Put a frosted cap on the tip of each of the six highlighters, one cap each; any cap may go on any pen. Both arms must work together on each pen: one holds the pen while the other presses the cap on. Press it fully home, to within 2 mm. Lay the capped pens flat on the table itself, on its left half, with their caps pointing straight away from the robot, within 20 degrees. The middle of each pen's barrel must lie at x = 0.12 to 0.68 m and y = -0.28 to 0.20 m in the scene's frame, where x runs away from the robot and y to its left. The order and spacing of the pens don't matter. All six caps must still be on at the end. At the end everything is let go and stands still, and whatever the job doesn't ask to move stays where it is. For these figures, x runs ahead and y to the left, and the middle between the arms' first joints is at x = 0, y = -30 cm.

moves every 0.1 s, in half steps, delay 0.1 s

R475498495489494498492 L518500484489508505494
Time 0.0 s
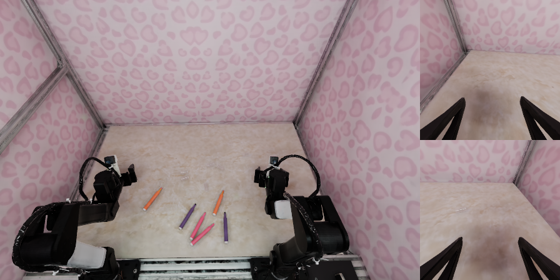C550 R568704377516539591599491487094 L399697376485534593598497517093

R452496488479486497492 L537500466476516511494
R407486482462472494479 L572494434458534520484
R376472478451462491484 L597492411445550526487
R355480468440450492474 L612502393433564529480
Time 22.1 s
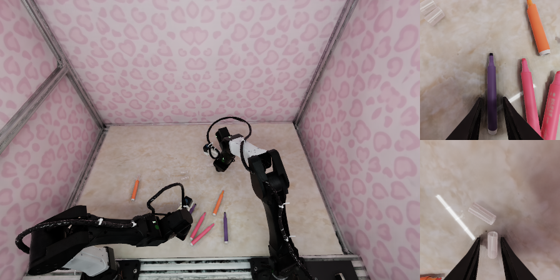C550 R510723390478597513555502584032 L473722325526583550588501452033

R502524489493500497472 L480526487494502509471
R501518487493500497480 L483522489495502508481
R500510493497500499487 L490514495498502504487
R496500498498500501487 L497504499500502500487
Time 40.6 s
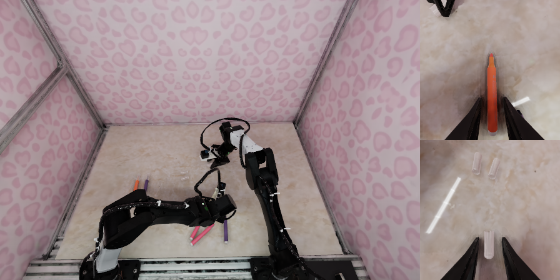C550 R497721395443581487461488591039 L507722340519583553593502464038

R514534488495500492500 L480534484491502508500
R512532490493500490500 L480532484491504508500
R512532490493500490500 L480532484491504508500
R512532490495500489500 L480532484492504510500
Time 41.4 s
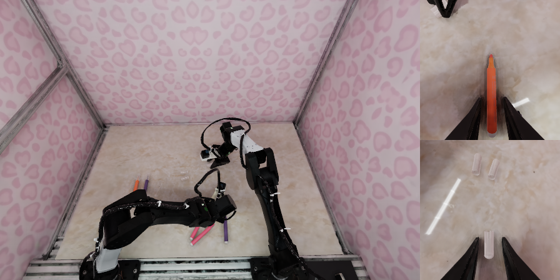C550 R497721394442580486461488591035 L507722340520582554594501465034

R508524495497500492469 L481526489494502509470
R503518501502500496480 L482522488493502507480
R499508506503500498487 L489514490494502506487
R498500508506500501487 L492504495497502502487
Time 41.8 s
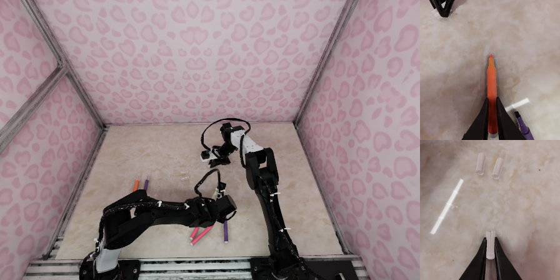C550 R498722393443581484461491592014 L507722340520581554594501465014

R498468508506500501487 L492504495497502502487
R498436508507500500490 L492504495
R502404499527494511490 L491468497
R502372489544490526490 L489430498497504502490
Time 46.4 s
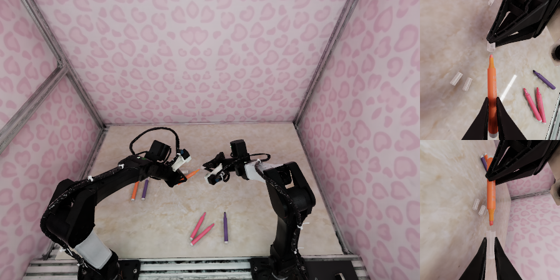C550 R491699378413544521467416542014 L472699361557580520561475425014

R499504498
R501504497
R501506497
R501506497
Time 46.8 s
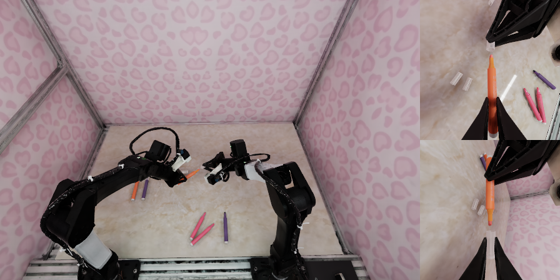C550 R491699378413544521467415542014 L472699361557580520561475425014

R501506497
R501504497
R501504497
hold
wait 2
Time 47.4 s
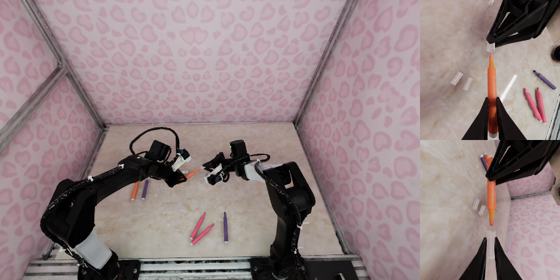C550 R491699378413544521467415542014 L472700361556580520561476425014

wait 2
R498498497498498501506 L500502500498500501506
R495498496
R491498494498496501500
R487498492
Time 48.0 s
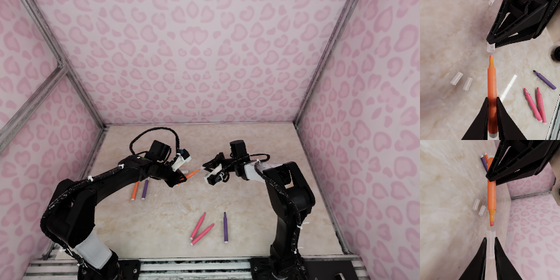C550 R490699377413544521467416542014 L472700361556580520561476425014

R484498487500494500500
R481496486500494500500
R479496483 L502496503
R476496482 L502496503
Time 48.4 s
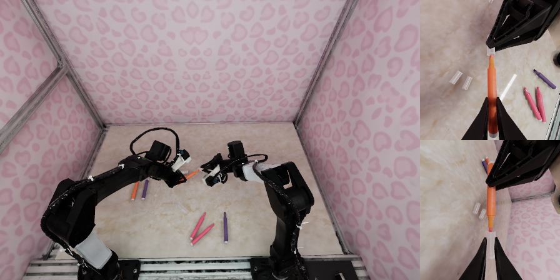C550 R488700376412545519466416542014 L471700361556581519561475425014

R475494480 L502496503
R472492480 L502494506
R473488477501496502500 L514484517508500495500
R465482465503490505500 L528474532515502490500
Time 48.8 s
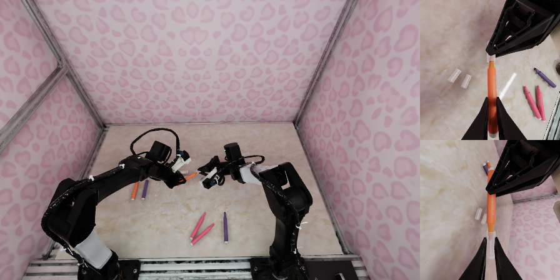C550 R485701373413545517466417544014 L471701360555582517562475426014

R458474454503482508500 L542462546521502484500
R452472441501478509500 L553452559526504481500
R453470435499474510500 L557442561531504478500
R447468427497470514500 L562434565534504475500
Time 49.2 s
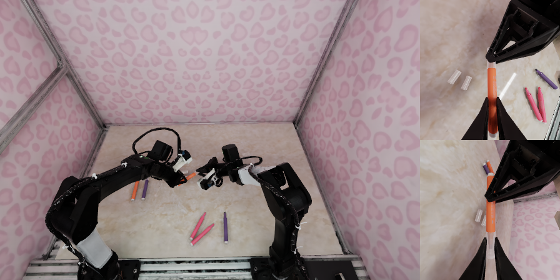C550 R484702372413546519466417545014 L472702361554582517562474426014

R446464425497468514500 L559432562534504475500
R446462425498468516500 L557430561536504474500
R446462425498466516500 L557430561536504474500
R445462423498466516500 L557430561536504474500
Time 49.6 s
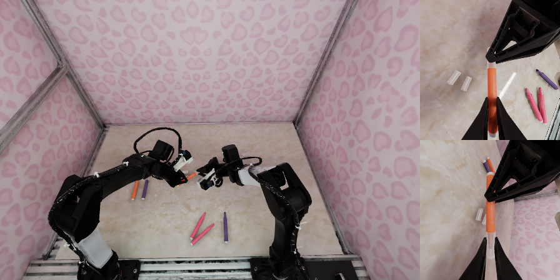C550 R484702373414546520466418545014 L472703362554583516562474426014

R445462423497466514500 L557428561536504474500
R445462423497466514500 L557428561536504474500
R445462423497466514500 L557430561536504474500
R446462425495466515500 L557428561536504474500
R446460425495466515500 L557428561536504474500
R445460423495466515500 L557428561536504474500
R460464442499472513500 L541442545529504479500
R473468463501478509500 L526454529522502483500
R484470475504484507500 L513464516516502487500
R493472490505488504500 L501472504512500492500
R495472492505488504514 L498474501510500493500
R497472495505490504510 L495476496508500495500
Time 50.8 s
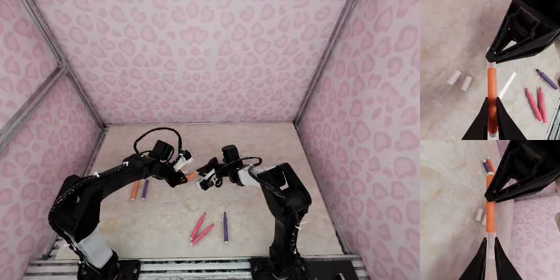C550 R484703373414547520466417545016 L472703362554583516562474426014

R506470498505492504513 L495478496508502495500
R515466505507494503506 L492482491507502496500
R534462509507494503500 L485482484506502494500
R549454513508494505500 L476482478506502494500
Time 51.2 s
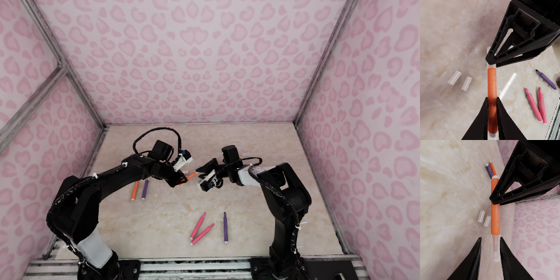C550 R484703371413547517464418545031 L472702361554582517562475426014

R565452505493508500500 L451482472506496498500
R569450488479518497500 L431482471507490500500
R554464451451540491500 L389494477505468511500
R545486423428564485500 L356508484504450521500
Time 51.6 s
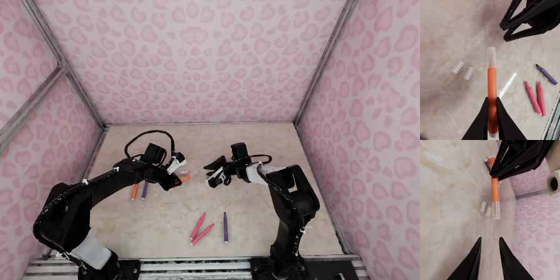C550 R494700372415549520467421552031 L464701358553582520565475429014

R540510407413586483500 L331520493503432527500
R535520408410600482500 L319528494504422528500
R542524415415614486500 L318532495509418528500
R551524421420626490500 L317530498516418525500
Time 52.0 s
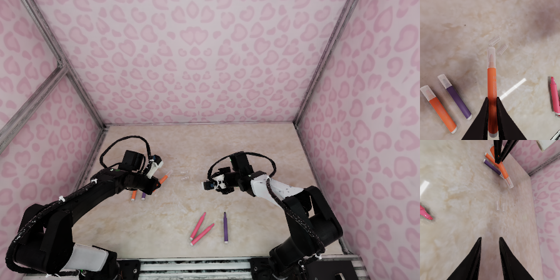C550 R497700357429565526486450585031 L439704356534587535587485454014

R555524423430634495506 L320528505525420520500
R557522427438642497506 L320528510531422518500
R560522427452648503500 L354546514528444513500
R564520430461654506500 L388560516524466511500
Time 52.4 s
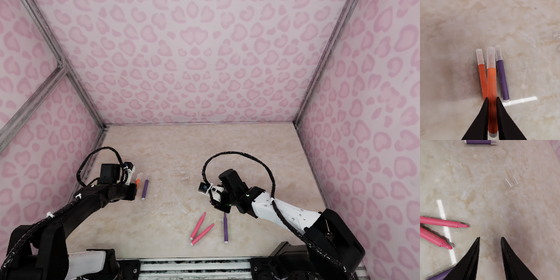C550 R501704341451579536536481591036 L411712354507587549600496492014

R568518432473658510500 L434552519519486507500
R570514435485662514500 L464538519516498506500
R573522429498652516500 L484516520515504505500
R574532416509644518500 L494514513512504504500
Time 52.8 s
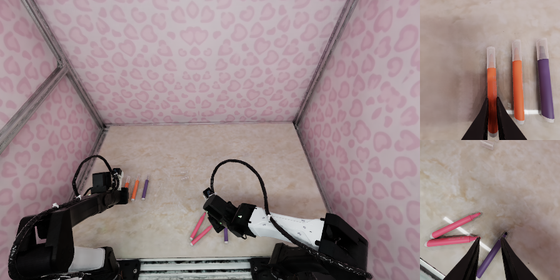C550 R506709326477586546584494555036 L400721355498585553600499504014

R567536427513610513500 L499512506508504502500
R563536440517580511500 L499510498506502501500
R555518474515554509500 L500506493503502501514
R537498505514536507500 L502506492502502499505
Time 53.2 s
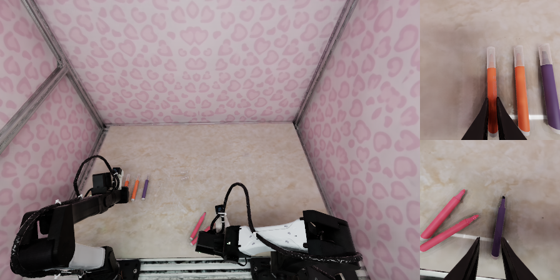C550 R512717311495585552599496516036 L399722358498582557600500504016

R520484520513524506500 L501502490500502500507
R515482519513514501500 L501500490
R515484516511508498500 L503464491498504501500
R514484515509504496500 L507430493
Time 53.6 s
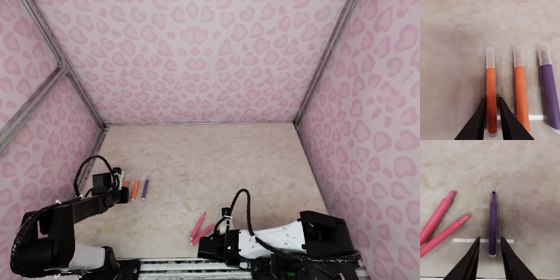C550 R514717311498584555600500504036 L399722357498582557600500504025

R510486512508502497500 L553418508485530514500
R507488510 L600422525474556526500
R502492506 L644466523458580535500
R499496503 L647506506446588542500
